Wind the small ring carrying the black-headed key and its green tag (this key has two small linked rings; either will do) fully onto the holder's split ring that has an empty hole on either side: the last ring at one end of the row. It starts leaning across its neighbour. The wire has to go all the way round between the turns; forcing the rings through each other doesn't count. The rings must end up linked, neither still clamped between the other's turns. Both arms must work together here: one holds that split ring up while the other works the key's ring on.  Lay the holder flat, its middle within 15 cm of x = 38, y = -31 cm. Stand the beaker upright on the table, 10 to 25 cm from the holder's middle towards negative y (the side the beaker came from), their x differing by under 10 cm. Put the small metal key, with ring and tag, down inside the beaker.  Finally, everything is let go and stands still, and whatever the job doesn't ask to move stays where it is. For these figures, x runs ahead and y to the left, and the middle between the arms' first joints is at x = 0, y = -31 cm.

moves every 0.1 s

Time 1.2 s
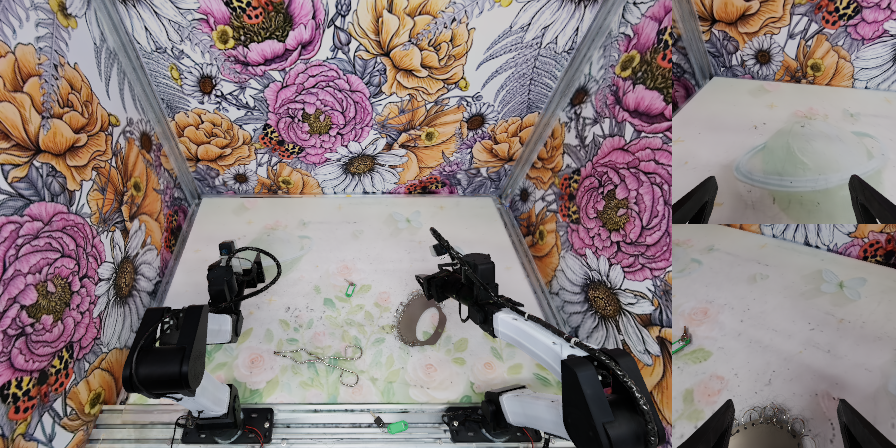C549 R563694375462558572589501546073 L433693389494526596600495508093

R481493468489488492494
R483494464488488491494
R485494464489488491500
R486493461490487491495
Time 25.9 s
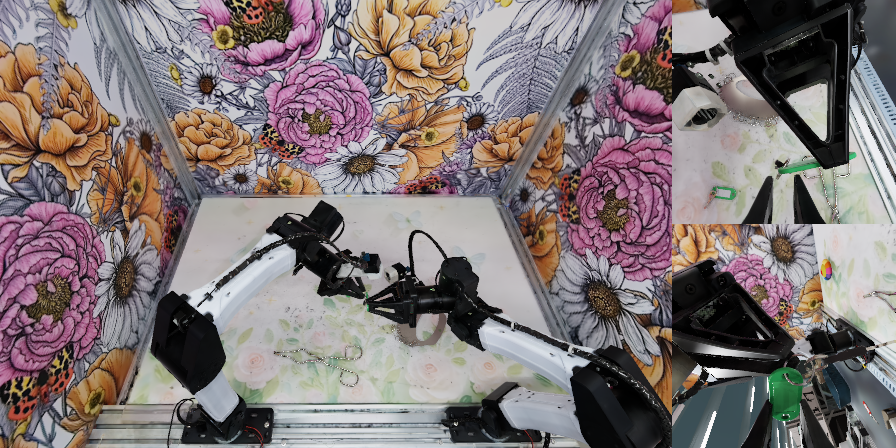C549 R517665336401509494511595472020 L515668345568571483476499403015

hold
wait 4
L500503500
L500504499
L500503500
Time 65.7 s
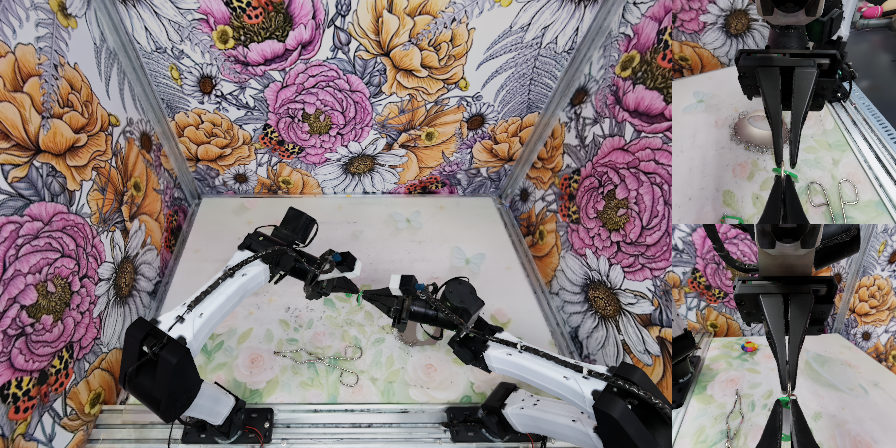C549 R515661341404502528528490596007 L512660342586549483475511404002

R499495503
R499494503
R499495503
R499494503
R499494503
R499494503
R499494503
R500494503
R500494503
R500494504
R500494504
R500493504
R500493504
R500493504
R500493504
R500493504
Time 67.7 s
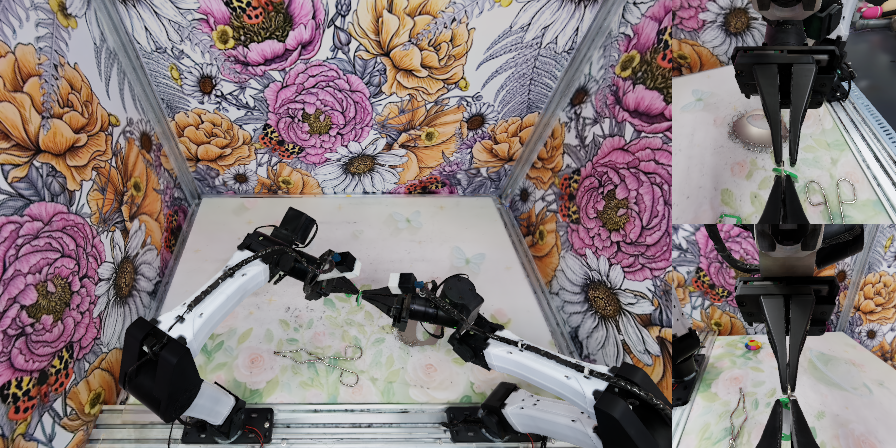C549 R515661341403504526525491596007 L511661342586549483476510404002

R500495503
R500496502
R500496503
R500496503
R500496503
R500496503
R500496503
R500496503
R500496503
R500496503
R500496503
R500496503
R501497503
R501497503
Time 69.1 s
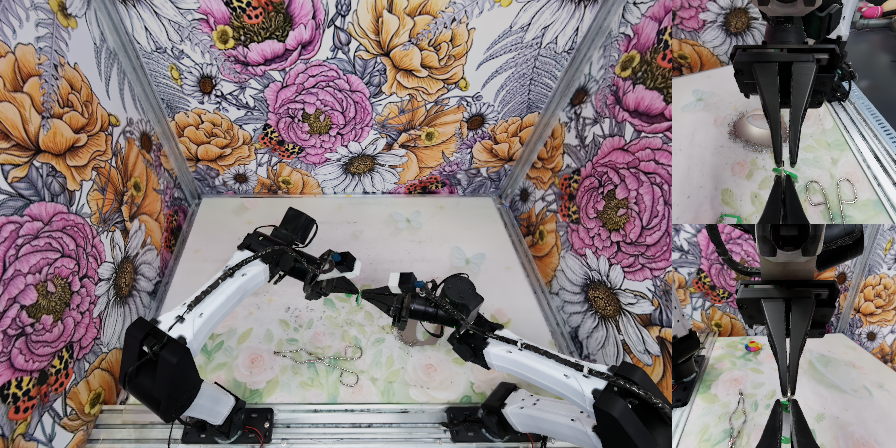C549 R515660341403503525525491596007 L511661342586549483476510404002

R501498502
R501498502
R501499502
R501499502
R501500502
R501500502
R501500502
R501500502
R501500503
R501500503
R501501502
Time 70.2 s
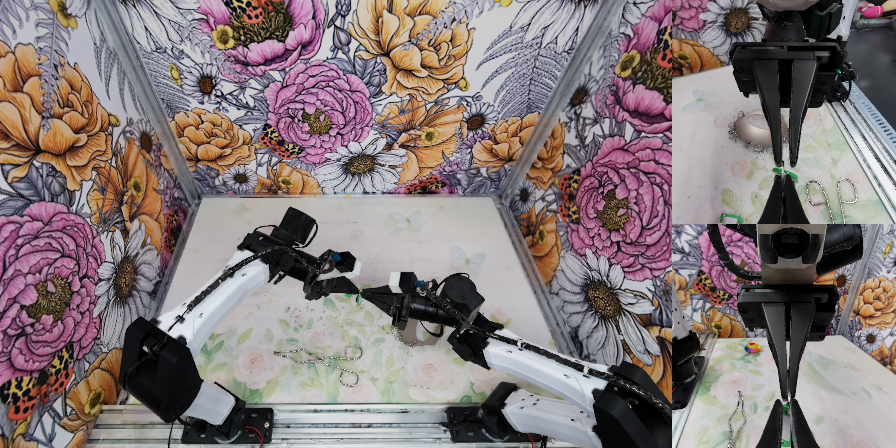C549 R515659341403502525525490596007 L511661342586549484476510404002

R501501502
R501502502
R501502503
R501502503
R501502503
R501502502
R501502503
R501502503
R501503503
R501503503
R501503503499502500495
R501504503499502500495
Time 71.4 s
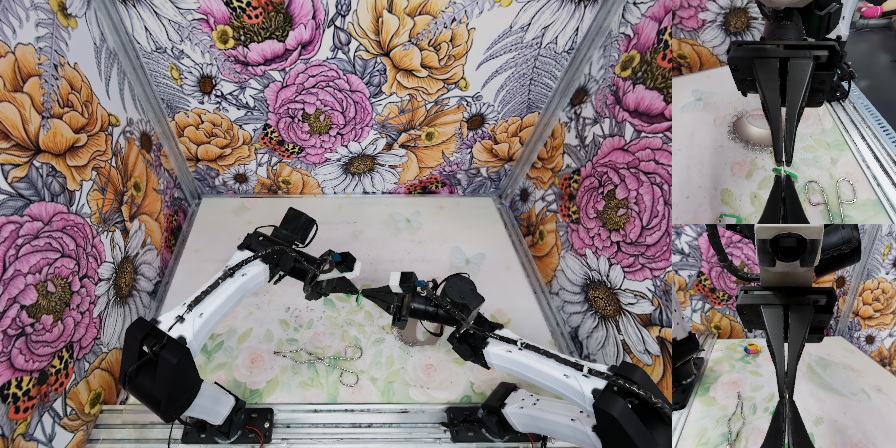C549 R515659341403501525525490596003 L511661342586549483476510404002

R501503503
R501503503
R501503502
R501503502
R501503502
R502503502
R502503502
R502503502
R501503502
R501503502
R501503502
R501503502
R501503502
R501503502
R501503502
R501503502
R501503501
R501503501
R501503501
R501503502
R501503502
R501503501
R501503501
R501503501
R501503502
R501503502
R501504501
R501503501
R501503501 L500499500500500500514
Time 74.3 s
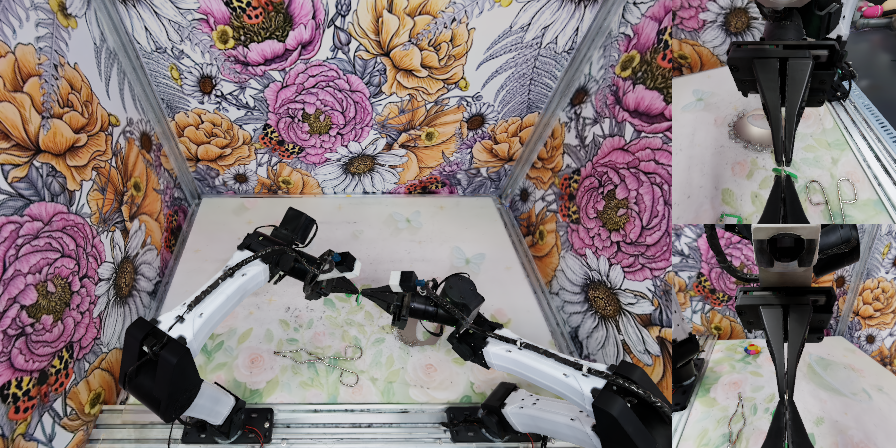C549 R515659341403501525525491596002 L511661342586549484476510404003

R501503501 L500500500500500500511
R501504500 L500500500500500500508
R501506500
R501506500
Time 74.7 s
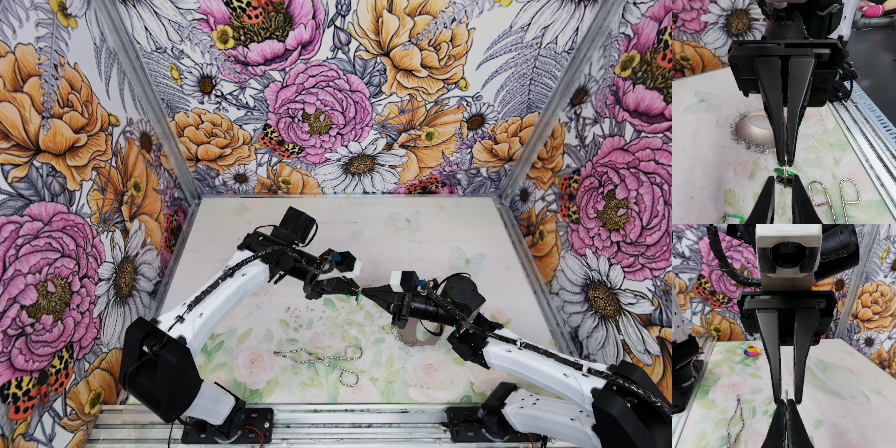C549 R515658341403500525525490596002 L511660343586549484476511404013

R501507500
R501507500 L493497499
R501507501 L486493500498499501500
R510507509498503498498 L485493498497496501500
R519508516497504498498 L487491497498494501500
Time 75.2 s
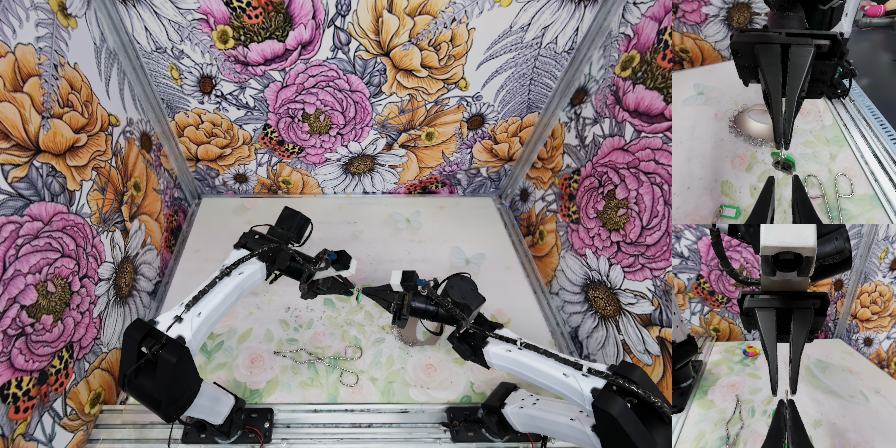C549 R516658343404500527527490596002 L509660343586550485478509403013

R526509526496509497498 L493493493498492501500
R528510530494513497498 L496500491496489503500
R527512531492516496498 L499508493494487504500
R528512534491518496498 L502510496494485505500
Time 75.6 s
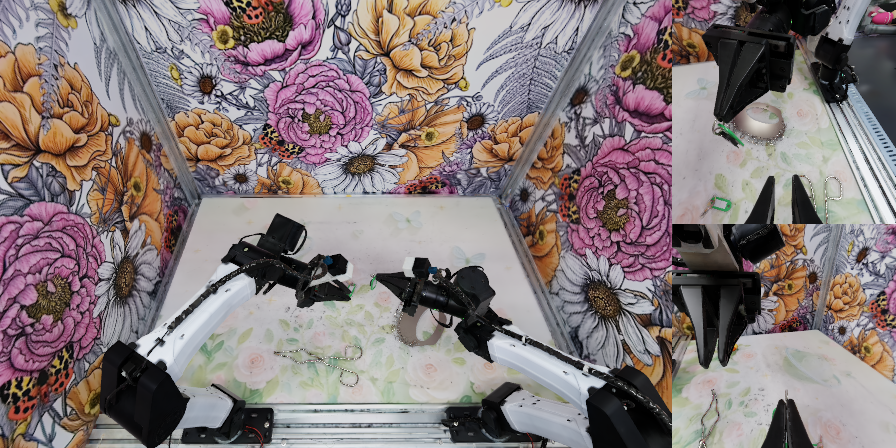C549 R524660352408502539539492592002 L507660339586550490486505401013

R521509525492515497498 L502507501496487504500
R524506527492517497498 L506508503497486505500
R527504530492519498498 L509511504496485505500
R525502527494517498498 L508511503497487505500
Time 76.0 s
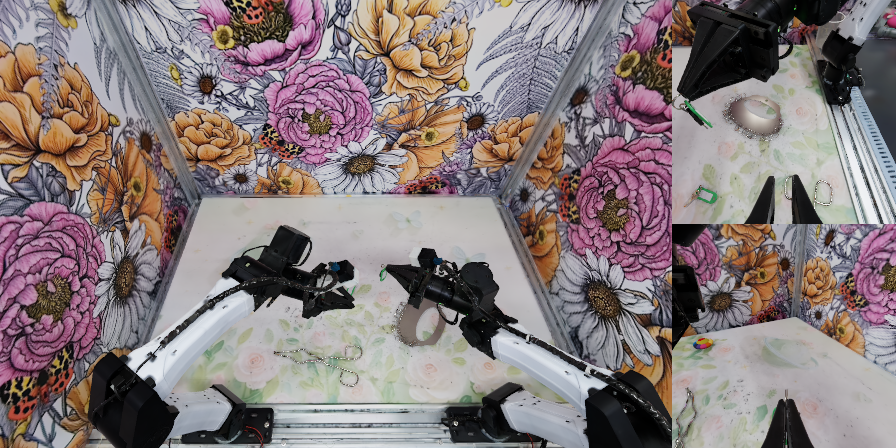C549 R531662360415507553553496585002 L509663336584553495495499400013

R528503528494519498498 L513516505495485505500
R531505529493520498498 L519520507495483506500
R528503525494518499498 L517518507496485505500
R529503524494518499498 L520520509495484505500
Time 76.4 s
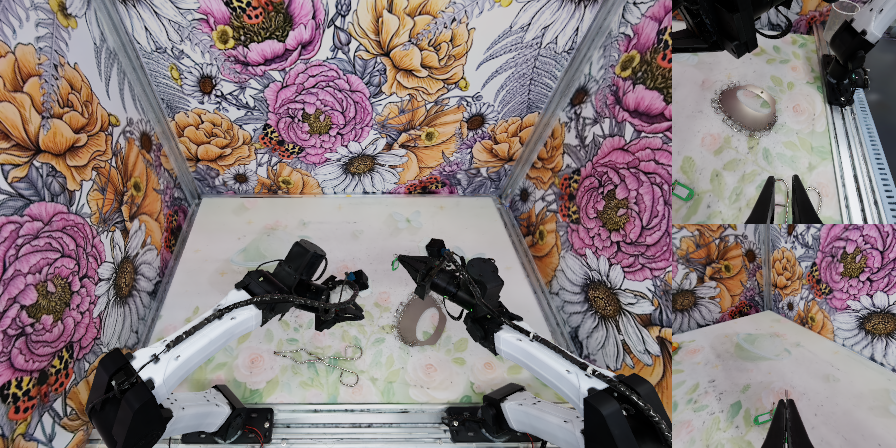C549 R539664368425511566566498575002 L514669333581558499505492400013

R530504522494518499498 L524524513494483506500
R533505523494519499498 L528530513493482507500
R535505523495519499498 L531535511492482508500
R535505522496519499498 L531534512492481507500
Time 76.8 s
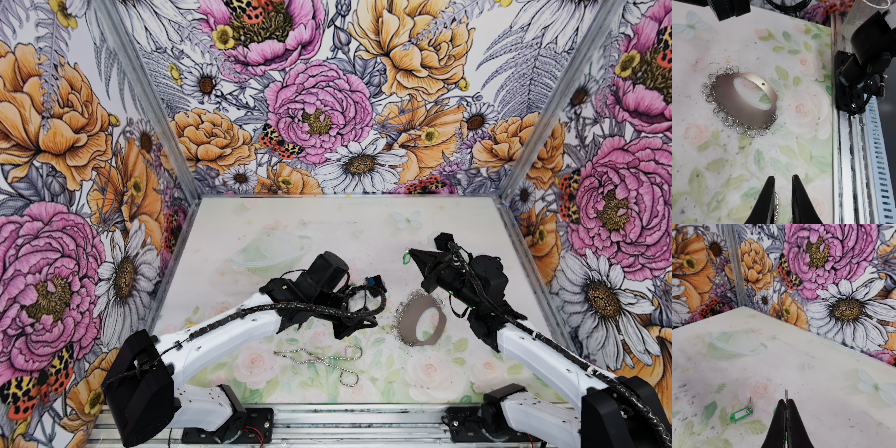C549 R548665374437514576577500564002 L523678332576564502517483403013

R536506521496519499498 L532533513493481506500
R527505516496514499498 L524523514495484504500
R531508516496515500498 L524523514496484504500
R535509517496517500498 L526523514496485504500
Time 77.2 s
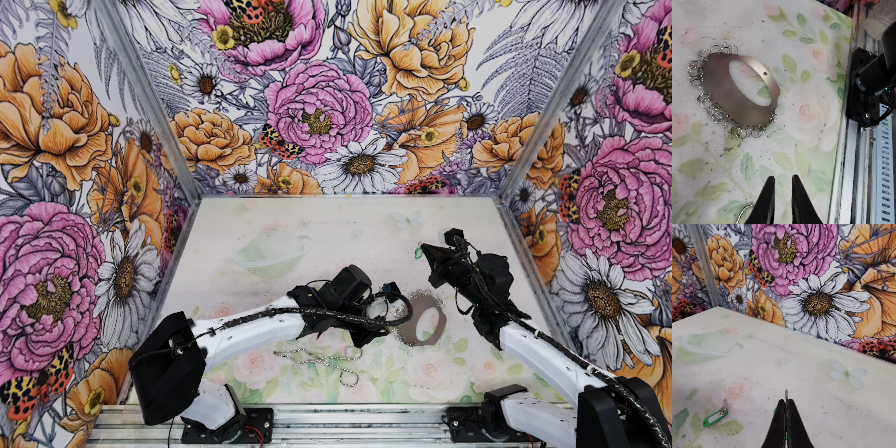C549 R556667378449516584585500552002 L530688332571570505530476408013

R538510518496518500498 L529524513496485504500
R542510517496520499498 L531525513497487503500
R545511516496521499498 L530521515499488501500
R542509513497519500498 L527516516500489499500
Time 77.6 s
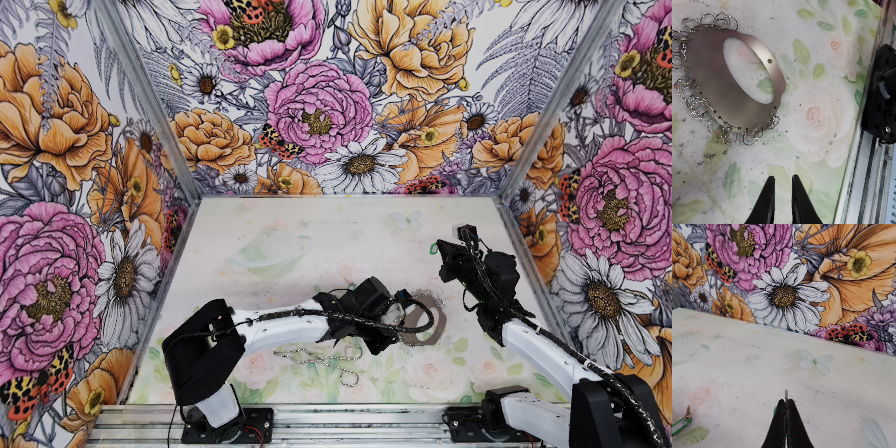C549 R568669383465519592593501536002 L537699331565575505540472413013

R543511511497519500498 L524516516502491499500
R542511509497519500498 L522514515503493498500
R541511508497518500498 L521513515504494498500
R530510505498514500498 L517507514504495498500
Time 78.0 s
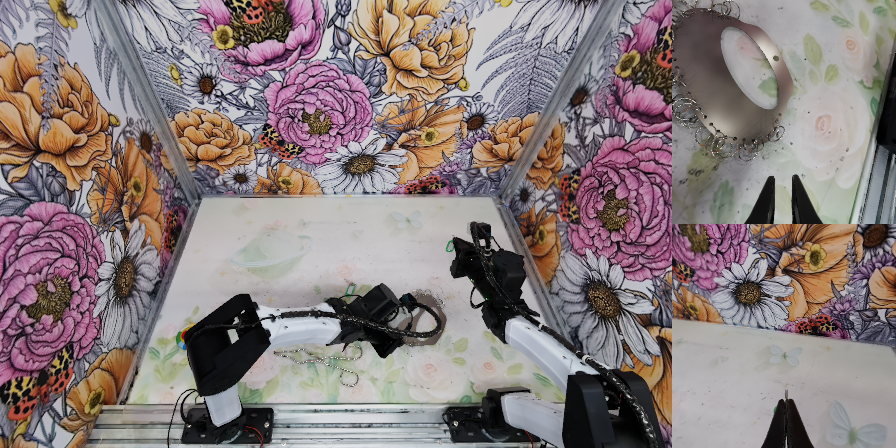C549 R580671386480520596598501520002 L541706332564577506544471415013

R526510503498512500498 L515505513504496497500
R523509501498511500498 L514503513504497497500
R524510500498511500498 L514505513504497498500
R523511499497510500498 L512506511504498499500
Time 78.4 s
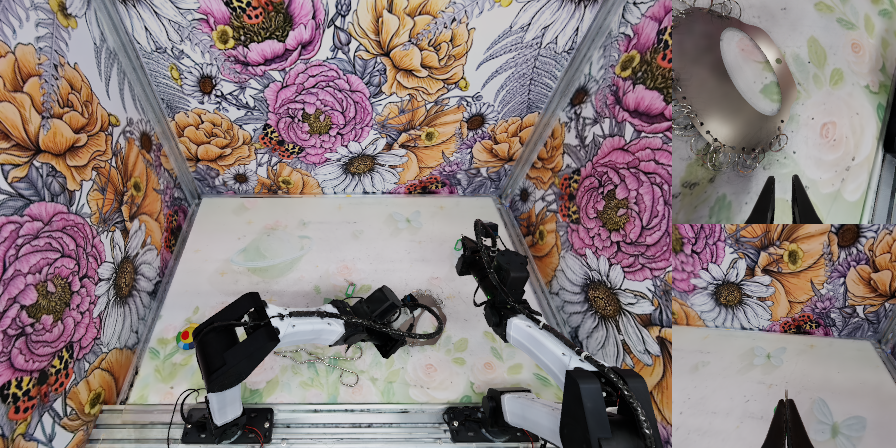C549 R585671387489520597599500511002 L543708333565576507544470415013

R520511499497509500498 L511505511504498499500
R517511499497508500498 L511503511504498498500
R516512499497507500498 L511502511504498498500
R516512499497507501498 L510503510504498499500
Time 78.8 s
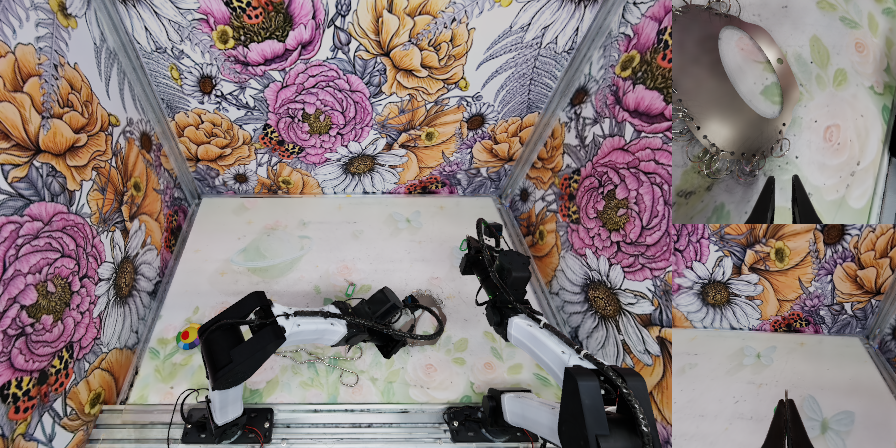C549 R589672388494521598600500506002 L544710333565576507544470415013

R516511498497507501498 L510504510504498499500
R513510498498506501498 L509503509504498499500
R509509497498505500498 L509501509504497499500
R507509497498504500498 L508500509504497499500
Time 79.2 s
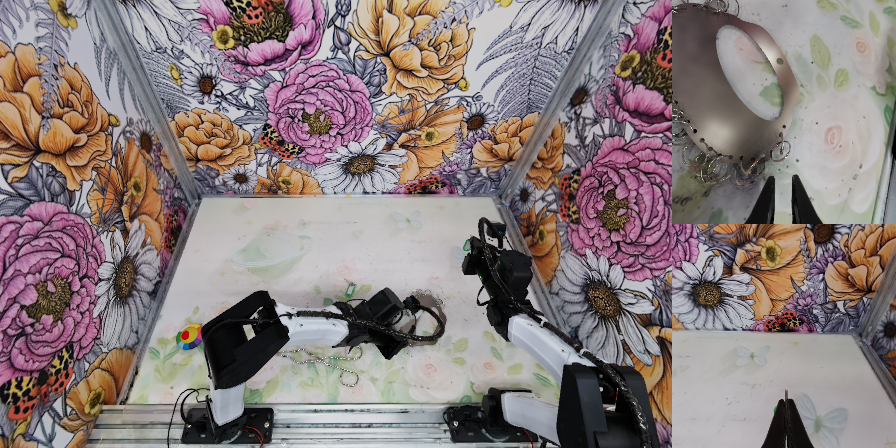C549 R591672388497521598600500503002 L545711333565575507544470415013

R506509497497503500498 L507500509504497499500
R506509498497503500498 L506500510504498499500
R505509497497503500498 L506501510503498500500
R505509497498503500498 L505501509503498500500
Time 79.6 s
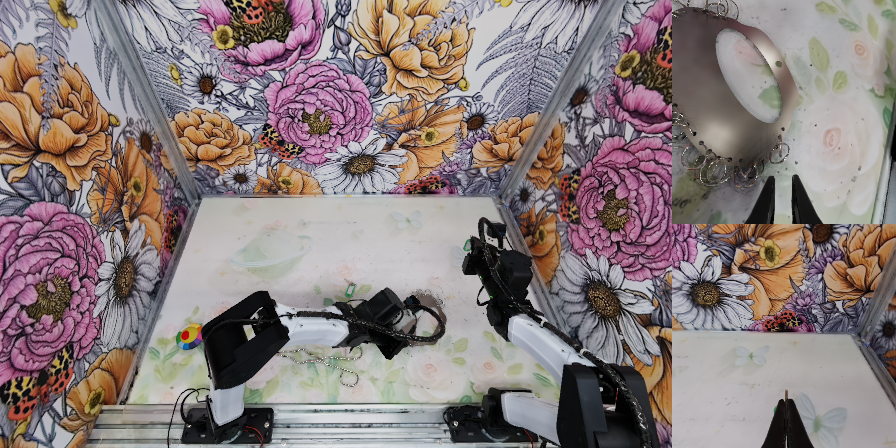C549 R591672388498521598600500503002 L545710334566575508544470415013

R505509497497503500498 L505502508503498500500
R505509497497502500498 L506501508503498500500
R505509497497502500498 L506501508503498500500
R505509497497502501498 L505501509503498500500
R505509497497502500498 L505501509503498500500
R504509498497502500498 L505501509503498500500
R504509497497502500498 L506502508503498500500
R504509497497502501498 L506501508503498500500
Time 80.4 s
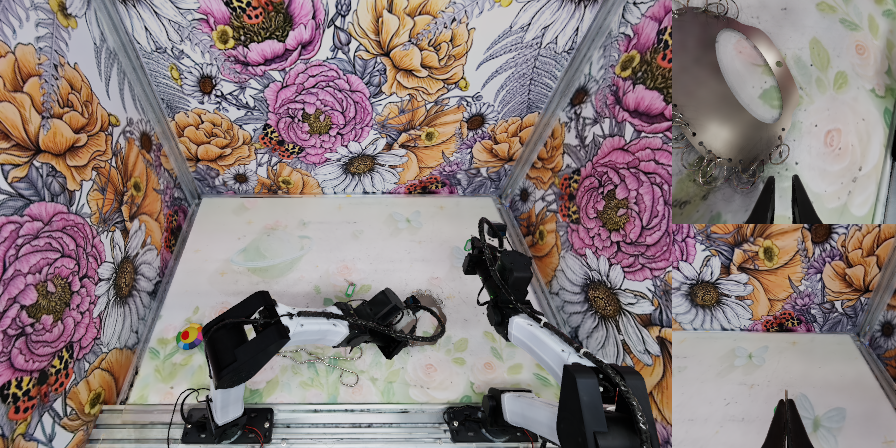C549 R592672388498521598600500502002 L545711334566575508544470415013

R504509497497502500498 L505501508503498500500
R504509497497502500498 L505499508503498500500
R504509497497502500498 L505499508503498499500
R504509498497502500498 L505499507503498499500
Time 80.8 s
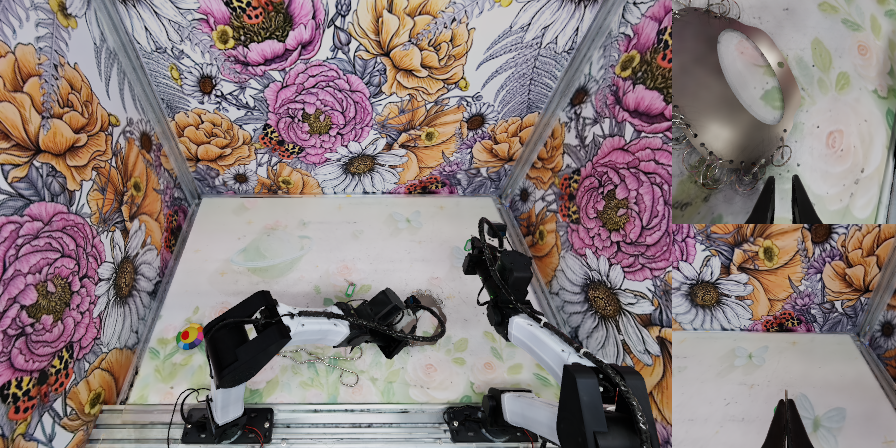C549 R592672388498521598600500502002 L545711334566575508544471415013

R504509497497502500498 L504499507503498500500
R504509498497502500498 L504500507503498500500
R504509498497502500498 L503500506
R504509498497502500498 L504500506
R504509497497502500498 L504500506
R504509497497502500498 L504500506
R504508498498502501498 L504500506
